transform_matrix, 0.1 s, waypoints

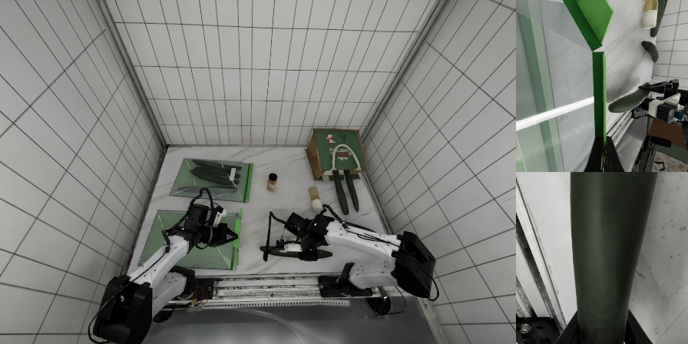R 114 -147 48, -3 1 -100, 100 -7 -3, 34. L 168 125 88, 12 -81 -57, -3 -58 82, 1. Camera -137 67 909, 61 -4 -79, -2 -100 3
right matrix: 0.070 0.997 -0.026 0.114 0.997 -0.070 0.010 -0.147 0.008 -0.027 -1.000 0.048; gripper: 0.034
left matrix: 0.992 -0.031 0.122 0.168 0.082 -0.576 -0.813 0.125 0.095 0.817 -0.569 0.088; gripper: 0.001

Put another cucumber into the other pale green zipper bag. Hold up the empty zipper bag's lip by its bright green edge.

right matrix: 0.052 0.998 0.020 0.125 0.996 -0.053 0.071 -0.097 0.072 0.016 -0.997 0.044; gripper: 0.008
left matrix: 0.994 -0.084 0.070 0.163 0.049 -0.237 -0.970 0.125 0.098 0.968 -0.232 0.118; gripper: 0.000
